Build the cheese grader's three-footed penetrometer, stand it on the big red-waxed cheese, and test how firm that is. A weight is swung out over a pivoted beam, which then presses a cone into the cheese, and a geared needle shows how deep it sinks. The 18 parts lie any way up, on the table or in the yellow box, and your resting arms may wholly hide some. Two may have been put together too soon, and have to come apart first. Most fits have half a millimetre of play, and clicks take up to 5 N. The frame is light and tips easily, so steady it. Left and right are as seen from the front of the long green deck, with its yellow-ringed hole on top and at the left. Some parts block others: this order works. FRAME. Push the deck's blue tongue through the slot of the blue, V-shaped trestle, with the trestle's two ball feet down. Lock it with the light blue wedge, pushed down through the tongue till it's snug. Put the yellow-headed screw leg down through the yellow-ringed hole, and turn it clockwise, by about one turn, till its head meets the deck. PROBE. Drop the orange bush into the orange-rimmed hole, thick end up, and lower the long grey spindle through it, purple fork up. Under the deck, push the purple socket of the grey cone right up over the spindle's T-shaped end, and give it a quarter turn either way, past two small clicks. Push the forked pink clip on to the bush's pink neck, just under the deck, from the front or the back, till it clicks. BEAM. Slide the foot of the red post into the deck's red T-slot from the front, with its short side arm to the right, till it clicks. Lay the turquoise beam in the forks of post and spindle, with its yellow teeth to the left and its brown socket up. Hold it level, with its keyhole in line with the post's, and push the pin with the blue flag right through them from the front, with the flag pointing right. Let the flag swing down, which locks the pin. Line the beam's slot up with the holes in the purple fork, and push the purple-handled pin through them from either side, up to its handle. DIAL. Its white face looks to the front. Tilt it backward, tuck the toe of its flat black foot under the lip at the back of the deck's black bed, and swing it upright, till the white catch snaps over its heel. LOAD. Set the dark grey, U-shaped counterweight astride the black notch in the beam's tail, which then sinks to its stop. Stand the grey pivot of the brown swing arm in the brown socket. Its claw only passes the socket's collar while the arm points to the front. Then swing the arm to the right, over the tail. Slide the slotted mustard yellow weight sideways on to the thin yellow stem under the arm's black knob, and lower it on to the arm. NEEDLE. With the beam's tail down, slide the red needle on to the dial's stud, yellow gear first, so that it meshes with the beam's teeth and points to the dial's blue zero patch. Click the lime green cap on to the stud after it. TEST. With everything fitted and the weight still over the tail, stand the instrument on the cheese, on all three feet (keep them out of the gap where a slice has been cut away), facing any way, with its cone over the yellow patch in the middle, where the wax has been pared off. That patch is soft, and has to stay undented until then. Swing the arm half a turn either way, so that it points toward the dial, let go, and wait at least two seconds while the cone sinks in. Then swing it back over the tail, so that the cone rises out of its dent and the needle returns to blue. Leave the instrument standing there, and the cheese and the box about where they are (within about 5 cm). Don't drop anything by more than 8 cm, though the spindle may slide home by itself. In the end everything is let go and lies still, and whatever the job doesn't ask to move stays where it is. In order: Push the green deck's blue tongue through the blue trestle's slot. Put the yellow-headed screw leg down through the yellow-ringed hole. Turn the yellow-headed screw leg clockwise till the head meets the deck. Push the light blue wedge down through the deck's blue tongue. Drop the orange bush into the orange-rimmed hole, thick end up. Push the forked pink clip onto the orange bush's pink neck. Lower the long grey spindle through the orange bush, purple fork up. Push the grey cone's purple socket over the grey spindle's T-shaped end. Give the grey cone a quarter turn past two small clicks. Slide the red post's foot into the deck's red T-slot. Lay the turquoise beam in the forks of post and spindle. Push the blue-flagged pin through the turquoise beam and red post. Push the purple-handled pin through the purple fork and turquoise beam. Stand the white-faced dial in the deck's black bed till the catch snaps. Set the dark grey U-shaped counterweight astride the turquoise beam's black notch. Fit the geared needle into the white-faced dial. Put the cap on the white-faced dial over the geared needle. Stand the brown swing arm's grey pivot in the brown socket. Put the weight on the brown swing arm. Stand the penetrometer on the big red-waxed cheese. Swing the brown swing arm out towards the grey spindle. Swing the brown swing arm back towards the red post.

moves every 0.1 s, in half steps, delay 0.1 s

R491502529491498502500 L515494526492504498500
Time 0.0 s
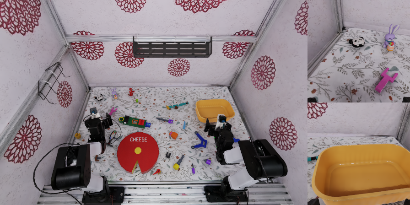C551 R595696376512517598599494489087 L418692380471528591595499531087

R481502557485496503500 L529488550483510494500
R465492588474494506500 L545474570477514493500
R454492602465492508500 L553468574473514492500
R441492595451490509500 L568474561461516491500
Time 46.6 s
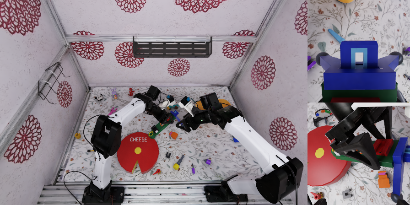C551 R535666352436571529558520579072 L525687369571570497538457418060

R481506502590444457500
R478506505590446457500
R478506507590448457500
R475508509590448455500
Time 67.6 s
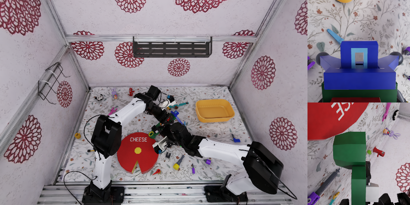C551 R510690356443552564446418519025 L525687369571570496538457418060

R500500500500502500475
R502502500500502500475
R500500500502500500485
R498496500502500500489
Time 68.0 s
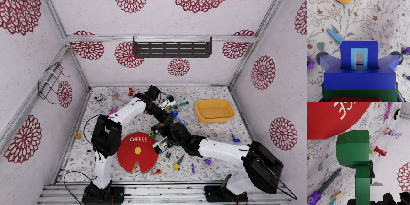C551 R511691356444553564446418520012 L525687369572570496538456418060

R498496500502500500489
R498498500502500500489
hold
L500502502502500500514
L500502502502500500509
L500502502502500500506
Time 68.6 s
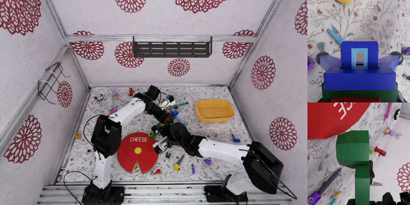C551 R511691356444553564446418520012 L525687369572570496538457418066

hold
hold
hold
L498504500
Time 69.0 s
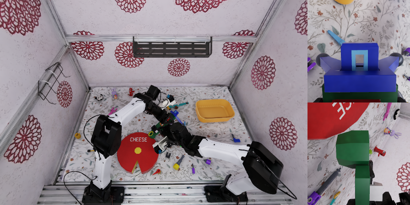C551 R510690356444552564446418519012 L525687370572569496538457418069

L498504500
L498504500
L498504500
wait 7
R500498500 L494494501
R498498501 L487486501
L477476501
